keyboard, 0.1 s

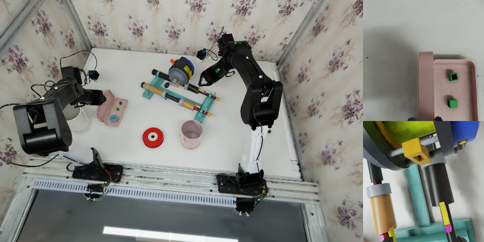R 120 689 606, -48 87 14, 65 24 72, 50. L -359 754 546, 24 84 48, 97 -17 -19, 14. Camera 839, 2 87 50, 100 -2 0

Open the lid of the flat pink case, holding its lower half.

R> d7 f7 w13 q1 j4 x5 L> a1 x14
